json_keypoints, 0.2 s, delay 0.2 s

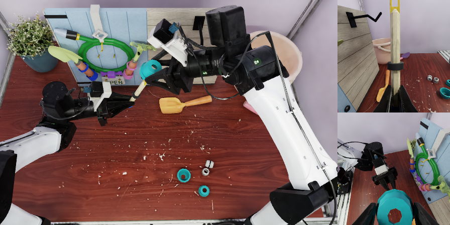R 340 -8 373, 18 86 -48, 97 -24 -6, 52. L 342 62 220, 19 -98 -2, -98 -19 -9, 11. Camera -7 -7 861, 44 -6 -90, -2 -100 5
{"right": {"points": [318.9, -111.0, 431.6, 305.4, 0.3, 375.8, 374.9, -16.6, 371.2]}, "left": {"points": [319.7, 179.9, 222.3, 327.2, 59.2, 219.1, 357.6, 65.0, 221.9]}}

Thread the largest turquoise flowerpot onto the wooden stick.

{"right": {"points": [321.2, -105.0, 411.2, 326.9, 1.4, 353.9, 356.7, -5.7, 351.8]}, "left": {"points": [319.6, 179.9, 222.5, 332.6, 60.2, 219.8, 352.2, 64.0, 221.7]}}
